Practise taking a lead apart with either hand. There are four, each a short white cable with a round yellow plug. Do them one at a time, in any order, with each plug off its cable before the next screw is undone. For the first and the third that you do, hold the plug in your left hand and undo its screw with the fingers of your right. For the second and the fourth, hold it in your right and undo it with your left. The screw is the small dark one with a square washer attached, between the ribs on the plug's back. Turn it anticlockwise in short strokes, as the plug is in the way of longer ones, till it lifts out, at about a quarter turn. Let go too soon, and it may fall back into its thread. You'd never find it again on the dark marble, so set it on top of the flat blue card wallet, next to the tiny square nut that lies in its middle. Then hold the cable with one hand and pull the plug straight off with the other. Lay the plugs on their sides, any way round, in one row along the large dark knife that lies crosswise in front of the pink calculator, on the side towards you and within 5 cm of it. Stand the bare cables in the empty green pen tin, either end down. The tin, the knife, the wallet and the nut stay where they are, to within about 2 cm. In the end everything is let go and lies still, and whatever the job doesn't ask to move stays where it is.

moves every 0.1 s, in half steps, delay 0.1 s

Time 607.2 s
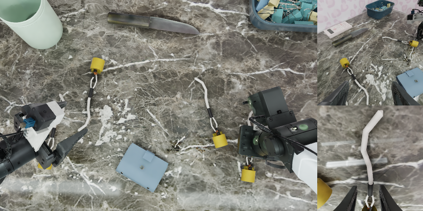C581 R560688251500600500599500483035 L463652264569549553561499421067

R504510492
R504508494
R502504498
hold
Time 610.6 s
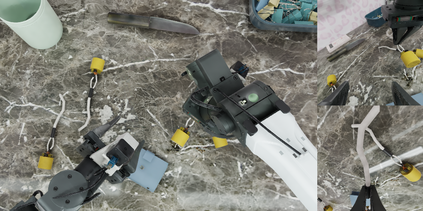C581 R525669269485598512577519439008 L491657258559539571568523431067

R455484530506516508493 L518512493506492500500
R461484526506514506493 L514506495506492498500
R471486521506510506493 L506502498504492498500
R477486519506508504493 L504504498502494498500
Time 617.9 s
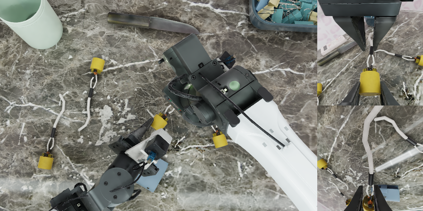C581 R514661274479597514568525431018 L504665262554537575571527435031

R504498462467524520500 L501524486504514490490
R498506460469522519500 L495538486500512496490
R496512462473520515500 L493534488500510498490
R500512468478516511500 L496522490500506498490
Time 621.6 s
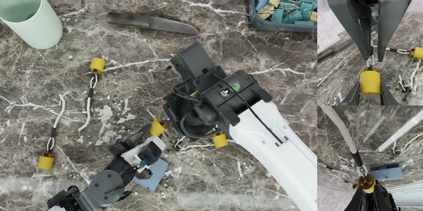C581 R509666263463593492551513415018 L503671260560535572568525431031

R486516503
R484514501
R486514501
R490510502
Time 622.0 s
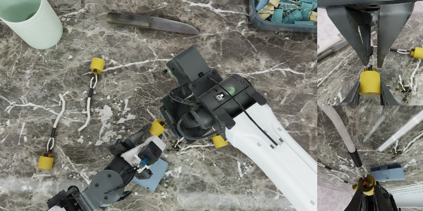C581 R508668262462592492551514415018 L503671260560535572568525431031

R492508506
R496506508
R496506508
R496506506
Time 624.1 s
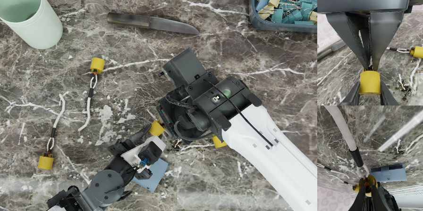C581 R507669262462592493551514415009 L503672259560536571568525431031

L500496502
L500496500
L502496500
R498498500514468503500 L500496500
R498498502528434505500 L500496500
R498498502540406506500 L500496500
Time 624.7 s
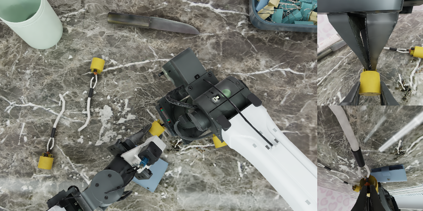C581 R506669262462592493555516418007 L503672259560536571568525430031

R498496502546390508500 L500496500
R498496502534414506500 L500496500
R498498500522444505500 L502494502
R498498500512468501500 L502494502
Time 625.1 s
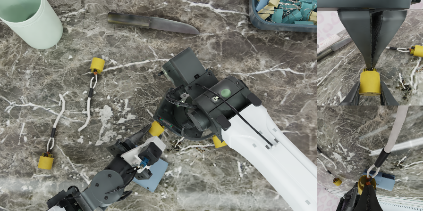C581 R506669262462592493582530451002 L502672259560536571567525430031

R500498500508482502500 L502494502
R500498500504488500500 L502494502
R500498500504492500500 L502494502
L502494502
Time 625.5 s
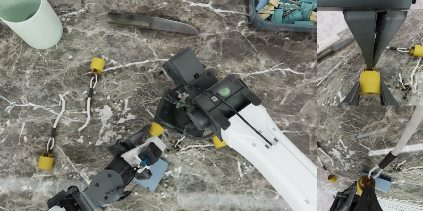C581 R506669262463592493586532459002 L502672259560536571567525430031

L502494502
L502494502
L502494500
L502494502
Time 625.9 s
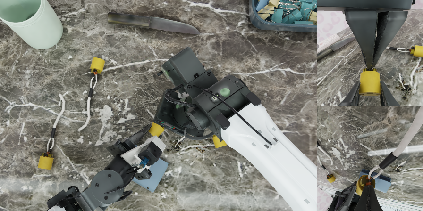C581 R506669262463593493587532461002 L502672259560536571567525430031

L502494502
L502494502
L502494502
L502496502
L502496502
L502496500
L502494502
L502496502
L502496502
L502496500
L502496502
L502496502
L500496502
L502496502
R500496498500500500515 L502496500
R500496498500500500515 L502496500
R502490500496510500509 L502496500
R504486502492520500500
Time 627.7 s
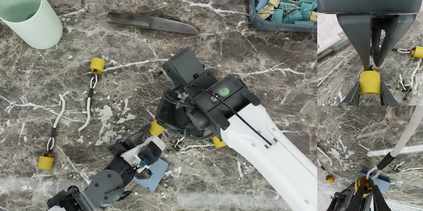C581 R507669263464593494587531461016 L502672260560535572568525431031

R506490502476556499500
R508494504464588498500
R506502502460594496500 L498508498
R504508500462588496500 L498508498
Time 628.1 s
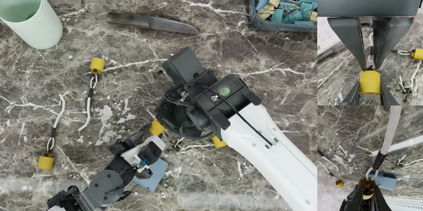C581 R506668263463593494574525438017 L503671260560534572568525431031

R500510496474560499500 L498508498
R496512492482538501500 L498506498
R500512492488520501500 L498506498
R502510494492512500500 L500506498
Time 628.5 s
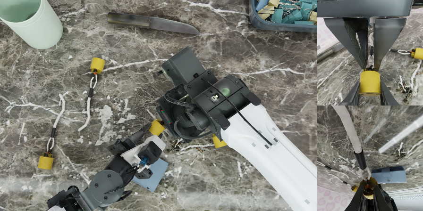C581 R506669263463593494553516417017 L503671260560535572568525431031

R502508494494506500500 L500504498
R502508494
R502508494
R502508494
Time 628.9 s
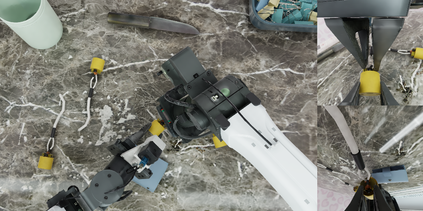C581 R507669263463593494551515415017 L503671260560535572568525431031

R502508494
R502506494
R502504496
R502504496
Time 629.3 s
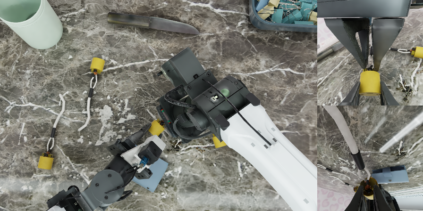C581 R506669263463593494550515415017 L502671260560536572568525431031

hold
hold
hold
hold
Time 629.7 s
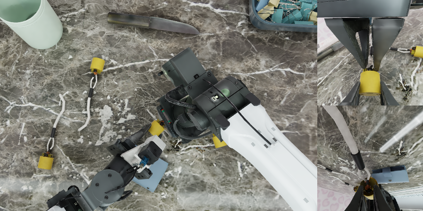C581 R506670263463592494550514415017 L502672260560536572568525431031

R500500500500500500489
R500500500500500500489
R500500500500500500495 L502496502
L502496502
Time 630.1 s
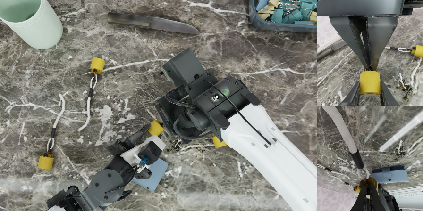C581 R506670262462592493550514415008 L502672260560536572568525431031

L502496502
L502496502
R500500502516466501500 L502496502
R498500502528434505500 L502496500
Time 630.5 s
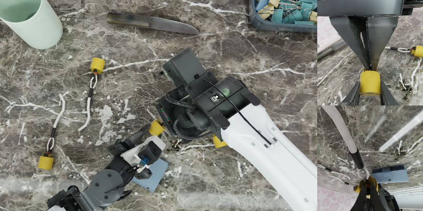C581 R506670262462592493551515415008 L502672260560536572568525431031

R498498502540406506500 L502496500
R498498502546390508500 L500496500
R498498502536416506500 L500494502
R498498502524444503500 L500496502
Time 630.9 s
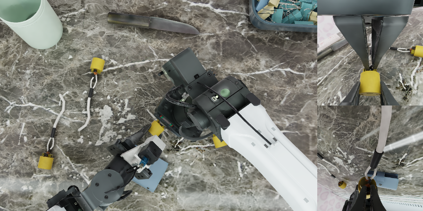C581 R506670263462592493577528443008 L502672259560536571568525431031

R498498502514468501500 L500496502
R500498502510480500500 L500494502
R500498502506486500500 L500496502
R500498502506490500500 L500496502
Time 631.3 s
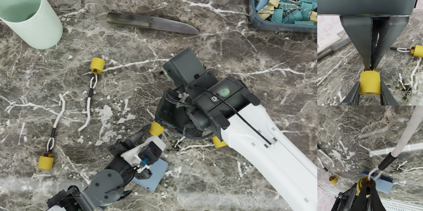C581 R506670263462592493584532457008 L502672259560536571567525430031

R500498502504492500500 L500496502
L498496502
L500496502
L500496502
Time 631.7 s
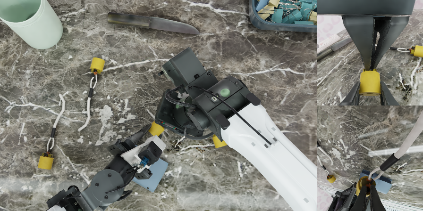C581 R506669263462592493586533462008 L502672259560536571567525430031

hold
hold
hold
R500498500500504498510
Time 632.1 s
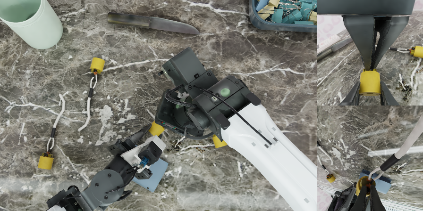C581 R506669263462592493587533462008 L503672260560535571567525431031

R500496500500504498510
R502492500496512498507
R504488498490518500500
R506488500480548497500
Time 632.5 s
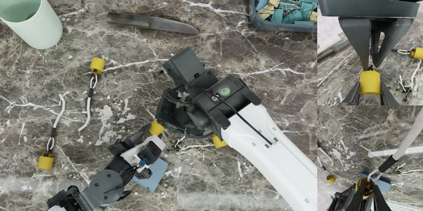C581 R507669263463593494586532461017 L503671260560534572568524431031

R508490502468574496500 L498504498
R506496500466580496500 L498506498
R504502500468574496500 L498508498
R500506498478552497500 L498508498
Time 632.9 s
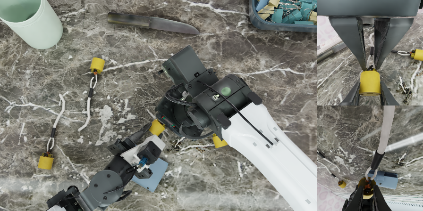C581 R507668263463593494573525436017 L503670260561533572569524431031

R496508496486534499500 L498508498
R498508496492520500500 L498508498
R498508496494512500500 L498508498
R500506496496508500500 L498508498
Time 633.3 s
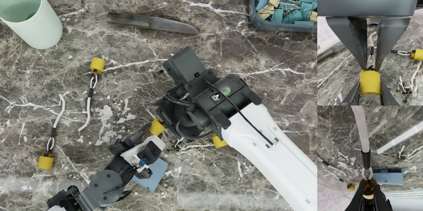C581 R506668263463593494562520424017 L503671260560534572569524431031

R500506496496506500500 L498506498
R500506496496506500500 L498506498
R500506496 L500506498
R500504496 L500504498
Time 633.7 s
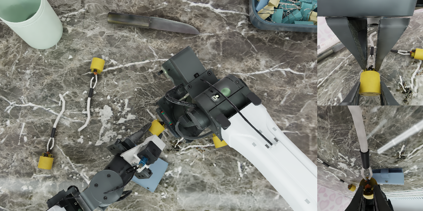C581 R506669263463593494560519422017 L503671260560534572568524431031

hold
hold
hold
hold
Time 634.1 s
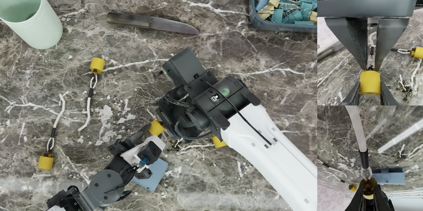C581 R506669263462592494559519421017 L502671260560535572568525431031

hold
R500500500500498500489
R500500500500498500489
hold
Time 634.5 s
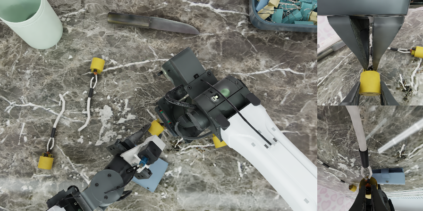C581 R506669263462592494559518421009 L502672260560536572568525431031

hold
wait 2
R500498502512472501500
R500498502522446503500
R498498502532424504500
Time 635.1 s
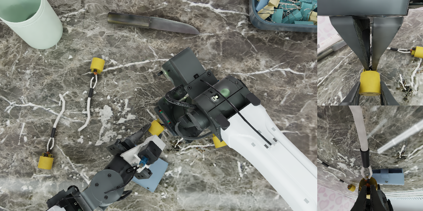C581 R506669263462592494563520425007 L502672260560536572568525431031

R498496502536412506500
R498496504528434505500
R498494504518458503500
R500492504510478502500
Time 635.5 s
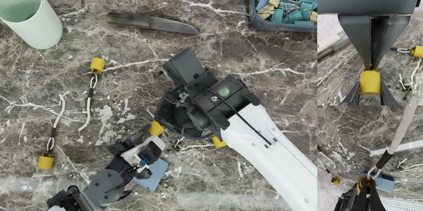C581 R506669263462592493583531454007 L502672260560536571568525431031

R500488504506488500500
R502484506504492500500
R504482506
R506482506
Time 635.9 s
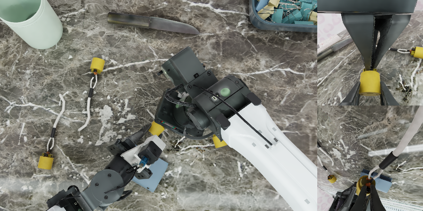C581 R506668263463593494586532460007 L503671260560535572568525431031

R506482508
R506484508 L498504498
R504486506 L496506498
R502488504 L496508498
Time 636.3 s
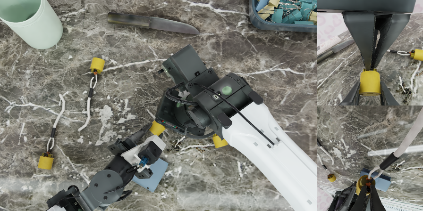C581 R507667263463593493587532461007 L503670260561534572568524431031

R502488504 L496510498
R502488504 L496510498
R502490506 L496510498
R502490504 L496510498
R500492504 L498510498
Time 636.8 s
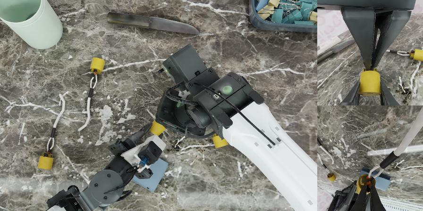C581 R507667263463593493587531462007 L503670260561534572568524431031

R500496504 L496510498
R498496506 L498508498
R498496506 L498508498
R500498506 L498508496
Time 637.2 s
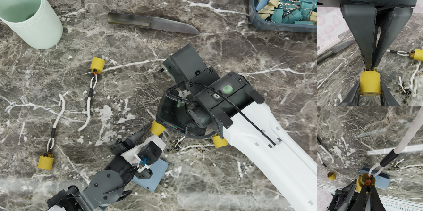C581 R507666263463593492587532462007 L503670260561534572568524431031

R500498504 L496508498
R500498504 L496508498
L498508498
L498508496
L498508498
L498508498
L498506498
L498506498
L498506498
L498504498
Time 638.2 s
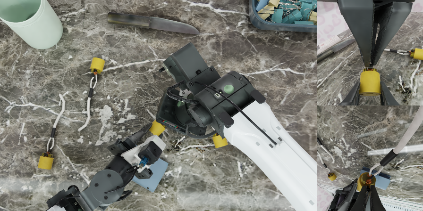C581 R507666263463593493587532462007 L503671260561534572568524431031

L498504498
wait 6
L502502498496508498490
L502504494490516496490
R514496495500500496500 L496500498480528493490
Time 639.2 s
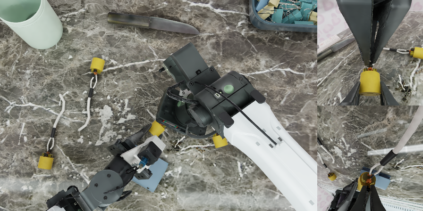C581 R507666263463593493587532462007 L503671259561535571567524430031

R526490491498498492500 L490492502471534487490
R543474484501498482500 L488476505467540482490
R557456475505496474500 L494468500467546478490
R538460452512492465500 L500464500465550476490
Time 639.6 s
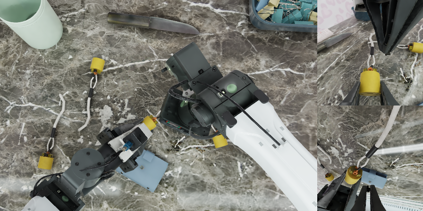C581 R510665262467594492588528462007 L497672263570541559560511421031

R517474429516488459500 L500462498465550476490
R488506418512486461500 L500462494465550476490
R474534417508488464500 L500464490467548478490
R485548441505496470500 L501472484473542481490
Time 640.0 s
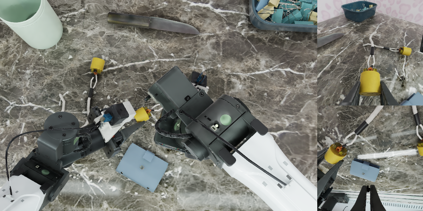C581 R509659252480598499594519472007 L494668267582541539546491412031

R486562457503500474500 L499482484473540483490
R480570467503502478500 L497488484471538485490
R475578471501500480500 L494486492473536487490
R481568477501500482500 L498484490481528489490
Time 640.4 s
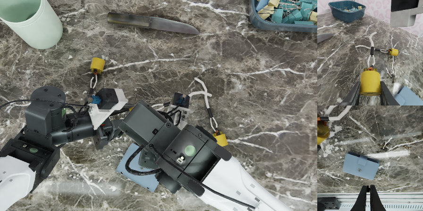C581 R504664244490599501597510476007 L492665268590538522532477408031

R487562485499502486500 L498484490483526489490
R491556488499502486500 L496486490483524489490
R493558488499502488500 L494484500485522489490
R493558486497500486500 L492482502487520489490
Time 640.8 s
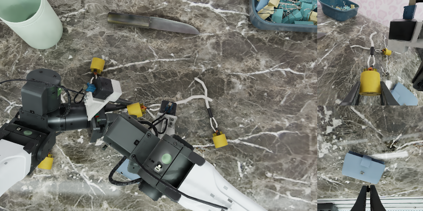C581 R500669242493600502597508477007 L491664269593536511523469408031

R497552486497500488500 L496484496487518489490
R502542490497500488500 L500488492490516490490
R504540490498500490500 L500488494492512492490
R503542488497500488500 L498486500494512492490
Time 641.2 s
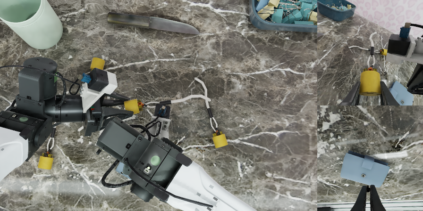C581 R498673241494600501597506478007 L490663270594534505518464408031

R503546486497500488500 L496482508496510492490
R505546486495500486500 L496484508496510492490
R507544488495500486500 L500486500496508494490
R509540488495500486500 L502488494496508494490
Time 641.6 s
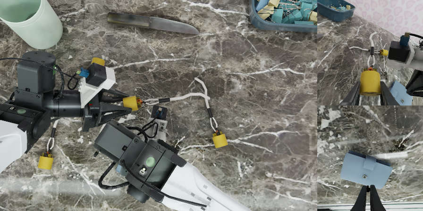C581 R497675241495600501597505478007 L489662272594533503516463408031

R510534490497500488500 L502490494496508494490
R510530490498500490500 L504488496498506494490
R510528492498500490500 L504488498498506494490
R510528492498500490500 L502490498498506494490
